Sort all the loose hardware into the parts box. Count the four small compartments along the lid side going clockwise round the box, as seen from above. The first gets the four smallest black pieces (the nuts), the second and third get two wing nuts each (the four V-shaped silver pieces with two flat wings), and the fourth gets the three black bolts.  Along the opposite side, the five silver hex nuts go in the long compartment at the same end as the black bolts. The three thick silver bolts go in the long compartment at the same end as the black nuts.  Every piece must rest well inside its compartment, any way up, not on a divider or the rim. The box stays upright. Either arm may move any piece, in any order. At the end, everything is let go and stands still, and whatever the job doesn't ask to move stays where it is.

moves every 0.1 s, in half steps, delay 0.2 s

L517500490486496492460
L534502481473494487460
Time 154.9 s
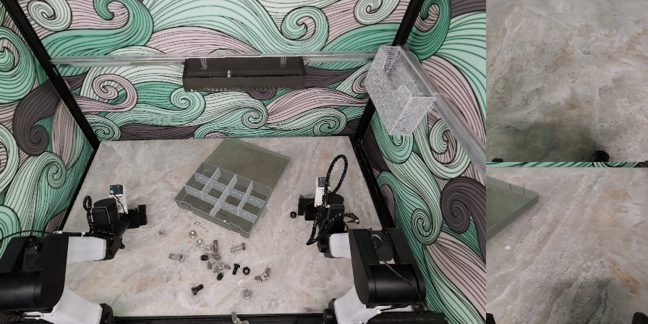C550 R559700381499543590600498503093 L398709375491556582599501510093

L547496476463490481473
L552482478461488480494
L549488470456482480500
L545500458450480480500
L544508451447478481500
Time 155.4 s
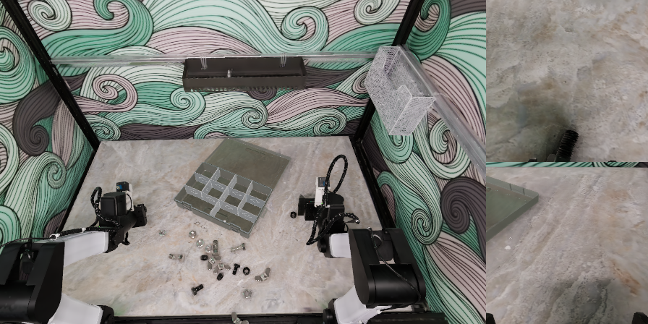C550 R559700381499543590600498503093 L406709372495570571599494513048

L543506448447478483500
L544508449446478485500
L545512447443478486500
L528514453456482491500
L528512453458484492500
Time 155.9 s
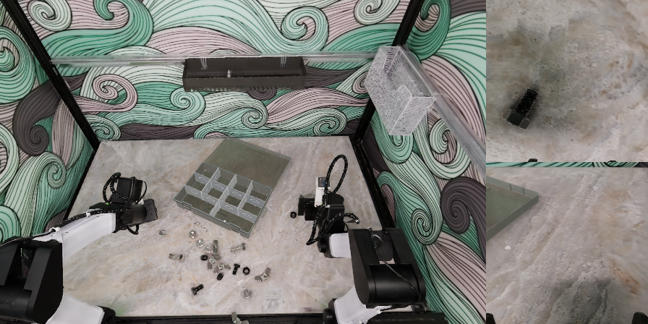C550 R559700381499543590600498503093 L416708367499587549596487525048

L527508455461486491500
L532502463463488491500
L525500471473490493500
L521500470474492494500
L519502469476492497500
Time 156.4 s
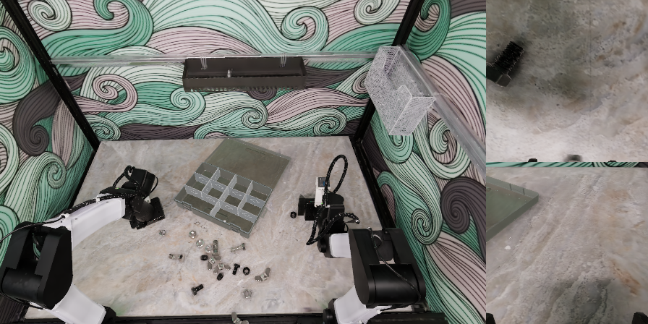C550 R559700381499543590600498503093 L422709362501595530593488536048

L519500473476492497500
L521498476477494497500
L519498475477494497500
L519498473477494497500
L514498476482494497500
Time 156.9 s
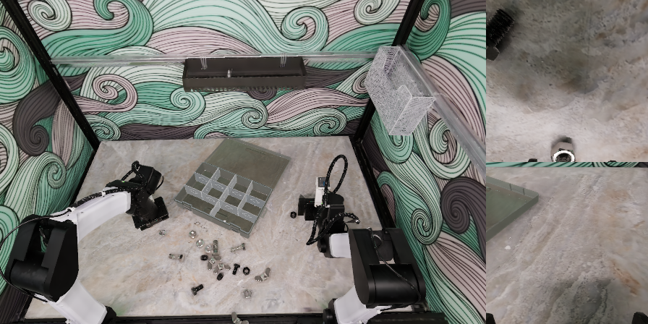C550 R559700381499543590600498503093 L426709360502598520590490541048

L511498479486496498500
L505498483487498499500
L503496486489500500500
L505496489491500501500
L503496488493500501500
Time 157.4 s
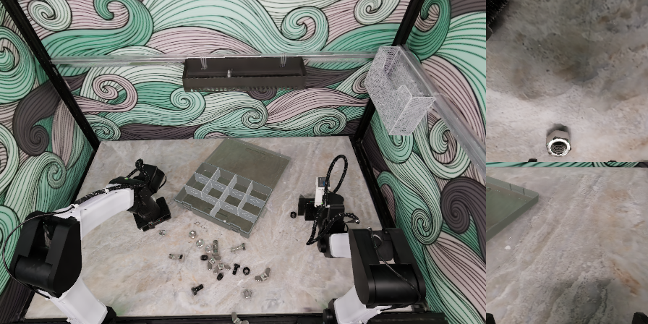C550 R559700381499543590600498503093 L427709358503599515589491544048

L502498490494500500500
L502500490
L500500494
hold
hold
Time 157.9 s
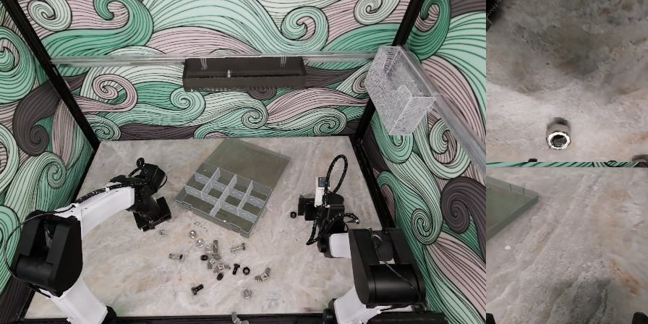C550 R559700381499543590600498503093 L428708357503599512589492545048

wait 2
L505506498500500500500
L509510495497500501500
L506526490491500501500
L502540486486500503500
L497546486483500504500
